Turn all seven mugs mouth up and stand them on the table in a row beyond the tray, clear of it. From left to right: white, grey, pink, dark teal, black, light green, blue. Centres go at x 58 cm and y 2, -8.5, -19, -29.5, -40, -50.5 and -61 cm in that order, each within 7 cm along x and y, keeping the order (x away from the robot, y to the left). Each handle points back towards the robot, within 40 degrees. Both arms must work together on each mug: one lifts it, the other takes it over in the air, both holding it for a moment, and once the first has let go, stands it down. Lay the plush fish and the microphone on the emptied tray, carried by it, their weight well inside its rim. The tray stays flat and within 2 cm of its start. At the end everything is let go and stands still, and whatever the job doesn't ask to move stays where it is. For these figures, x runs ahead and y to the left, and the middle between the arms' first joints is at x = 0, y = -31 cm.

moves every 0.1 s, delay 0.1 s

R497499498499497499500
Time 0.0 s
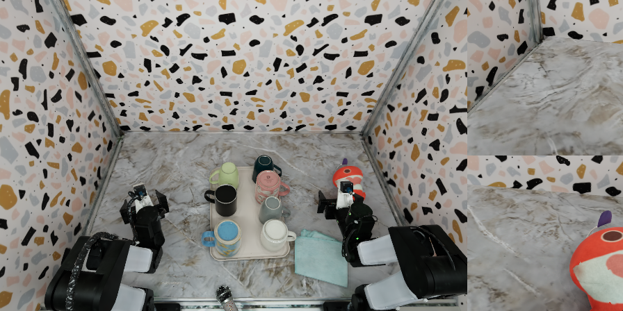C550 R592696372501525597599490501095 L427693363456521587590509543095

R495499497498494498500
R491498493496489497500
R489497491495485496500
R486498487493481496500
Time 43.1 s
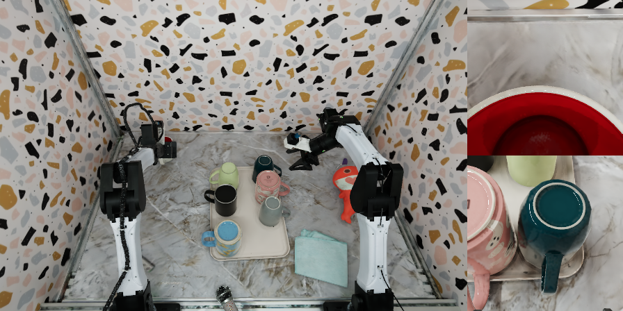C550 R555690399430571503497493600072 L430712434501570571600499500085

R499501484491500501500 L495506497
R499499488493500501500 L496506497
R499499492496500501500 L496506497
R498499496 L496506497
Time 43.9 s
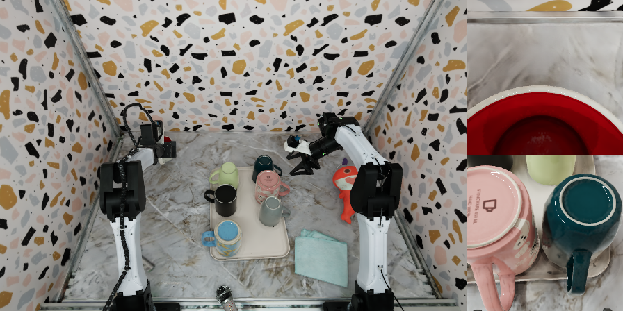C550 R555691395429571497497502600072 L430712434500570572600499500085

R499497501 L497505497
R500498501 L497505497
R500498501 L498505497
R500498501 L498505497
R500498500 L499505497
R500498500 L499505497
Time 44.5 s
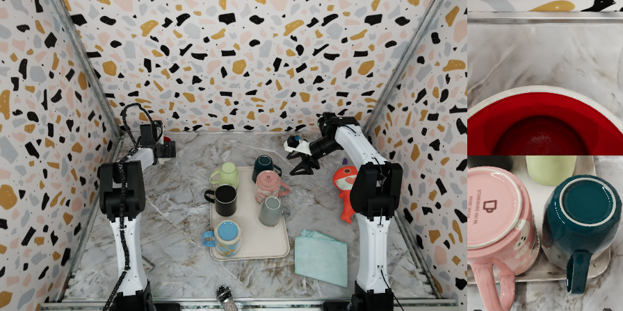C550 R555691395429571497497502600072 L429712434500570572600499501085

R500498500 L499505497
R500498500 L499505497
R500498500 L499505497
R496506505501501499500 L500505497498500501514
R493513509502503498500 L500505497498500501511
R490521512502503498500 L500505497498500501510
R489525514502503498500 L506495500
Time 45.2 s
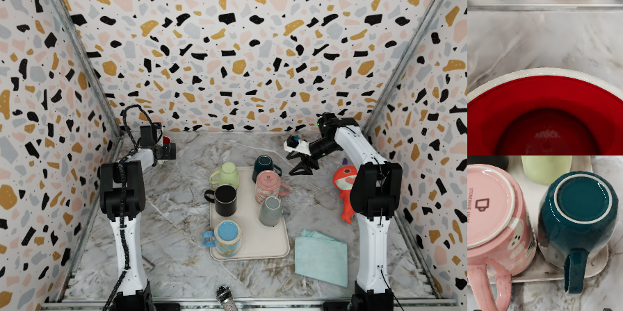C550 R555694396429571498500503600072 L426718432496574567600502504094

R487525516503501498500 L509484505504503498500
R487531516502501497500 L510483506505503497500
R489537514 L510483506505503497500
R492540512499500497500 L509484506505503498500
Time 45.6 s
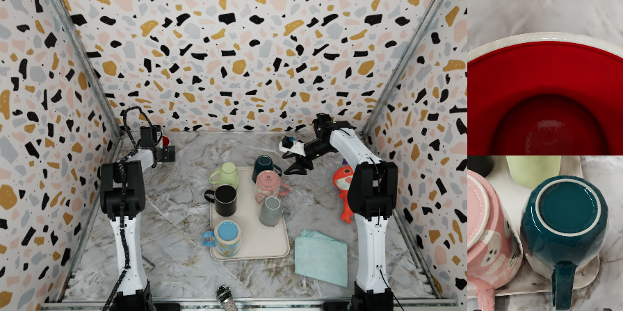C550 R551697400429570502501498600072 L426718432496574567600503504094

R494538510499500497500 L507484505505502498500
R497531507499500497500 L505484505505502498500
R496527506499500497500 L503485505504501499500
R496525505499500497500 L502486504504501499500
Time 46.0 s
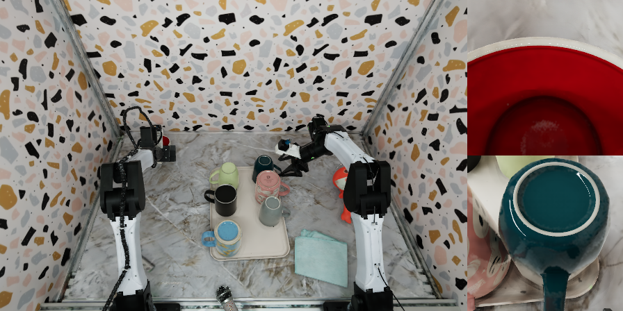C550 R549702402429570502501498600072 L427717432498573568600501502094

R495527505498500496500 L501490503
R495528505498500496500 L501494502
R496528505499500496500
R496526507500500497500 L500504499
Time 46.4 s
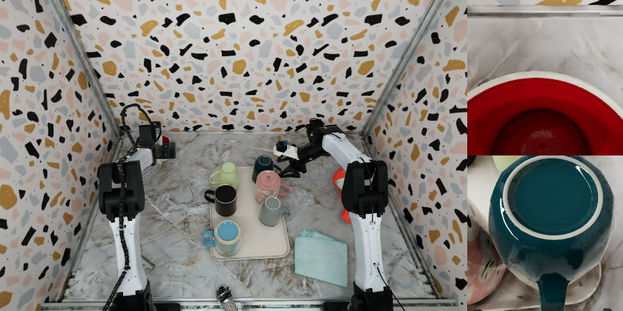C550 R548705402429570501501500600072 L427713434499571571600500502094

R498522506500500497500 L500504499
R499521504499500497500 L500504499
R499520503499500497500 L500504499
R499519503499500497500 L500503499
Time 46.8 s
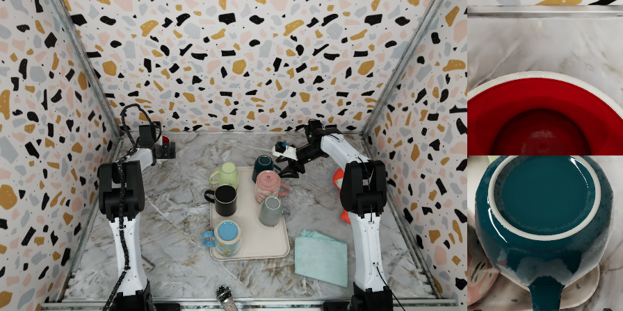C550 R548706403429570502502499600072 L428714434499571571600500502094

R499518502499500497500 L500503499
R499518502499499496500 L500503499
R500516501499499497500 L500503499
R500510502500500497460 L500503499
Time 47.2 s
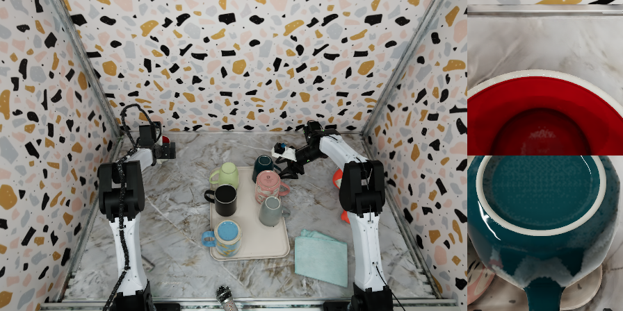C550 R547710403430571500502501600072 L428714434499571571600500502094

R501501503501500499460 L500502499
R501495503502500499460
R500495503502500500468
R500496501501500500477
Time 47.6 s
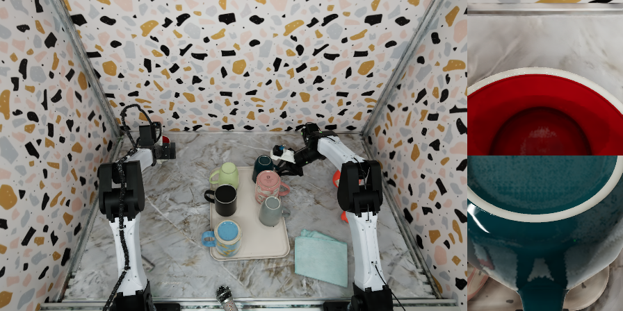C550 R547711403431572501502500600014 L428714433499571570600500502094

R500497501501500500487
R500497500501500500487
R500497500501500500487
R500497500
R500497500
R500497500
R500497500
R500497500
R500497500
R500498500
R500498500
R500498500
R500498500
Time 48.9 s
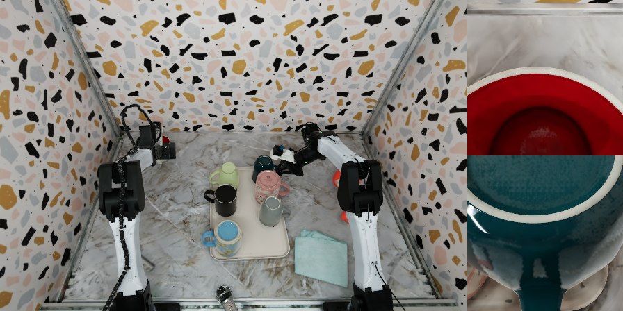C550 R547711403431572501502500600014 L428714433499571570600500502094

R500498500
R500498500
R500498500
R500498500
R500498500
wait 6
R500487501 L500493494
R500475503 L500485487
R500460504 L500476483
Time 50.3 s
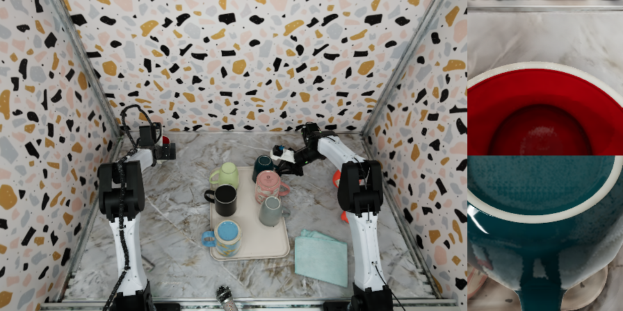C550 R548711403433574501502500600014 L428716431499573569600500502094

R497448506 L499463485
R496447503499499505490 L499457489504500501500
R493453498496502507490 L502459485503499498500
R490464493491506510490 L506465479502499494500
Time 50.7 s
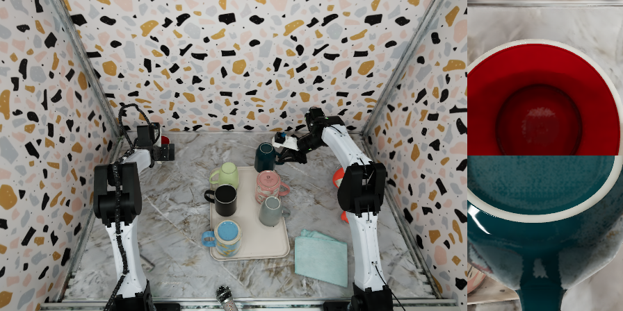C550 R548691408433574508502491600014 L428707427499571570600500502094

R486476490485509513490 L512470475501498489500
R482471493485512517490 L518470474502498485500
R478463495485514521490 L525468476504498481500
R475457495486515524490 L530468477505498478500
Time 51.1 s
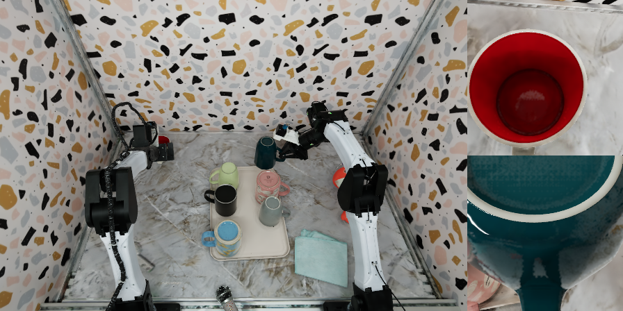C550 R547689405431572506516507599014 L432700418504571570599489506094

R472453496488516525490 L535468480506498475500
R470452497489516526490 L537466483508498473500
R469454498489515527490 L539466484509497472500
R469456499490515528490 L541465484509497471500
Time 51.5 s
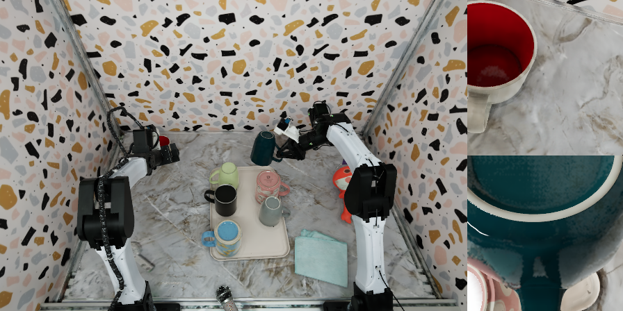C550 R543682402424564510533526591014 L442695410517567572594467510094

R475463503494509523490 L530470492508498478500
R476464503495509523490 L530469493509498478500
R475462503496509523490 L531469492509497477500
R479465500497507520490 L526474492508498481500
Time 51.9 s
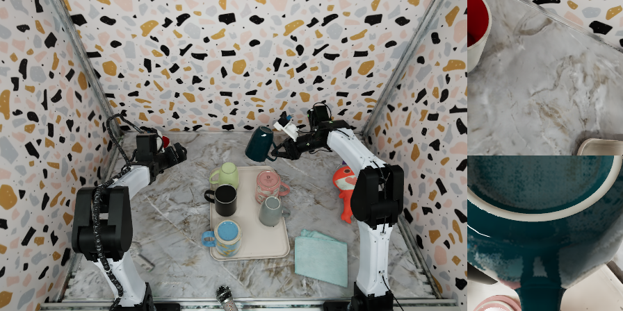C550 R538680400418556515544543579014 L451690405527560576584447512094

R477460501498507521490 L530470492509498480500
R476457502499508523490 L532466492510497477500
R480461501501505520490 L526471493509498481500
R478460501500506520490 L530469492509498479500
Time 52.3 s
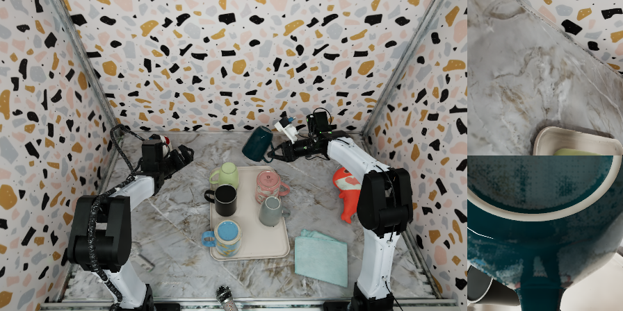C550 R534678397415549520549558566014 L461687400534552578572432513094

R477458502500507521490 L531467491510497477500
R481462501502505519490 L525471492509498481500
R480460501502506519490 L528469491509497480500
R480458502501508520490 L528465492510495477500
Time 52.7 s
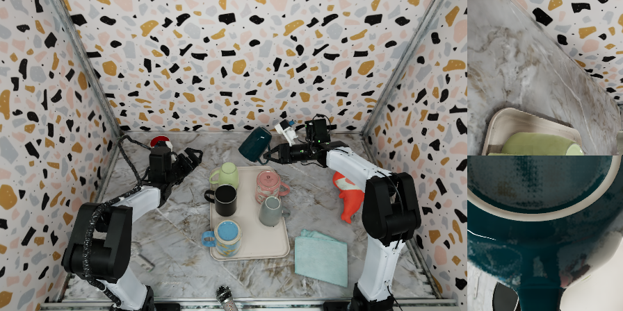C550 R531676395413542524548569554014 L469684396540543581560421513094

R483460503504506517490 L521470494509496481500
R482458503504508517490 L525468493510496479500
R482457505503511518490 L526466493511494477500
R482458502501514520490 L529465489511493474500
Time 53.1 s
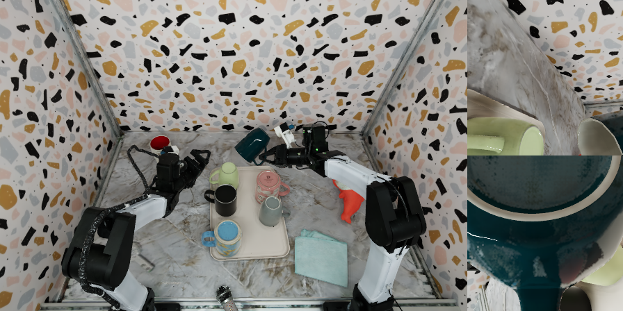C550 R526674391411535529544581538014 L479680391545532584542410512094

R481457502500516521490 L534463486511493471500
R482455504500517522490 L530460488512492470500
R484452507501517521490 L524459491512491471500
R489452511506513518490 L513464497510492477500
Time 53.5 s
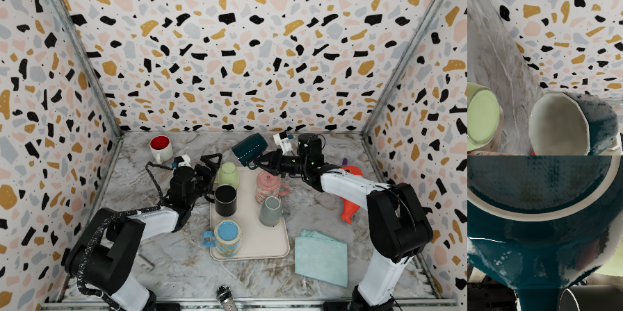C550 R521674387413531538539591515014 L493675385548516586519402508094

R491451512508513517490 L509470499509492479500
R492453511509512516490 L508478499507493482500
R492455509509511515490 L508485497505494484500
R492456508511509514490 L508488497504496487500
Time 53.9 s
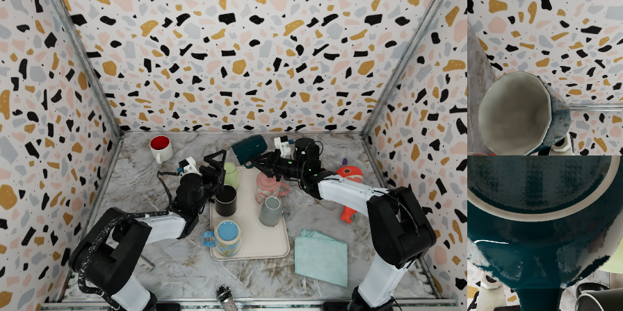C550 R518673386416528545532595501014 L498669383545504589501400503094

R494455509512508513490 L505488499505496489500
R495455510513507512490 L503489500505496490500
R496454510514507512490 L504492499504496491500
R495454509515506512490 L505492499503497492500
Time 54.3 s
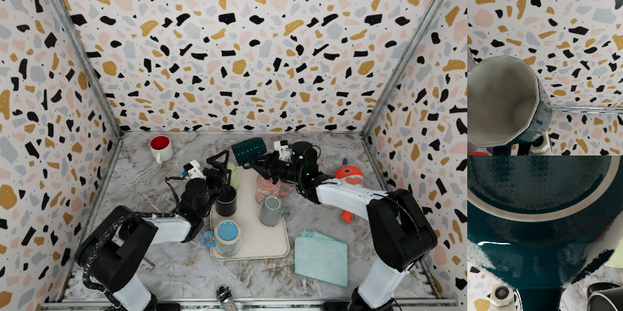C550 R517673386418528550528596493014 L501667381543498590492400501094

R494455508515506511490 L505492499504497492500
R494455508515506511490 L504492499504497492500
R495454509516504510490 L502494501503497494500
R497454509517503509490 L500494502503498496500
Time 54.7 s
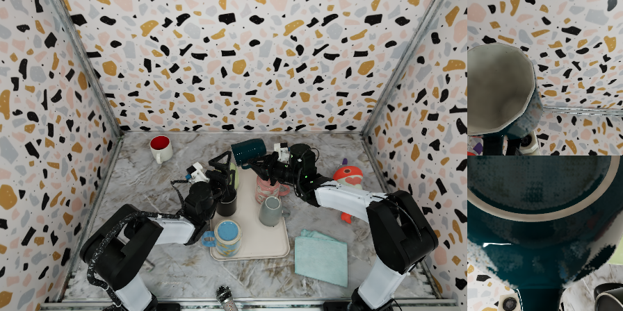C550 R516673385419528552525596488014 L503666380541494591486401500094

R498454510518502509490 L498495502502498497500
R497455510519502508490 L499496503502499498500
R497455510519502508490 L499497502
R497457509518501507490 L500497502
